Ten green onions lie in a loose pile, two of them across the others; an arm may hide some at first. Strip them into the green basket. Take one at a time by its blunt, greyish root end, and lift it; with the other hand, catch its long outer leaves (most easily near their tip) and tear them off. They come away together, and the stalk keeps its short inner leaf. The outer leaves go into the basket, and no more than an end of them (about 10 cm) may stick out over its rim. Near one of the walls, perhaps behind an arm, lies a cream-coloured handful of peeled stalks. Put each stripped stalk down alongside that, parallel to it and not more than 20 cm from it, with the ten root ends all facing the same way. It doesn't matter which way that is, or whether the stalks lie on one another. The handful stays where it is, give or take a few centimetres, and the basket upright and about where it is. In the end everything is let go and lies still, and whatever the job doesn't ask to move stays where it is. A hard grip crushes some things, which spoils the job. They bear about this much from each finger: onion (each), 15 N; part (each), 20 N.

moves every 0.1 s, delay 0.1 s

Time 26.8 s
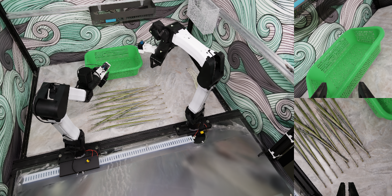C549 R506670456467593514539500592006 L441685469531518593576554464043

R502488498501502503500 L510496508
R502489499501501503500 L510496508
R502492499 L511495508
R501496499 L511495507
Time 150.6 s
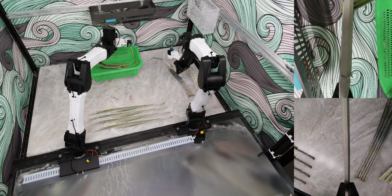C549 R547694470482597515578505563006 L448669523490530595489594469003

R522514509496519494500 L477530507494494506500
R521515508496520494500 L468529505493494506500
R521515507496519494500 L462527504493494506500
R521520506496518494500 L459531503492494507500
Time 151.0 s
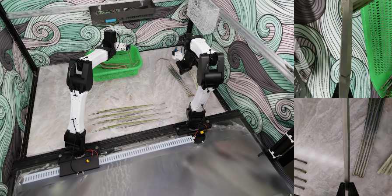C549 R553699472489599512588504548006 L441677525484535592486592463003

R521525504495516494500 L461539501491494507500
R520527503495514494500 L466543499490495507500
R517532499496510494500 L470548498489496507500
R514536495496506495500 L472549497489496507500
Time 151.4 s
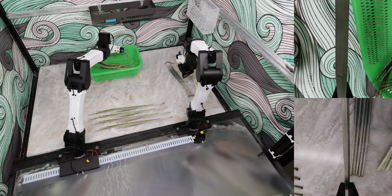C549 R558707472493599507593504537006 L432684526477539589484589458003

R511538492497504495500 L474547497490496507500
R509529496498503496500 L479539497492497506500
R508524499499502496500 L482534497493497505500
R508520500500502496500 L484529497494497505500
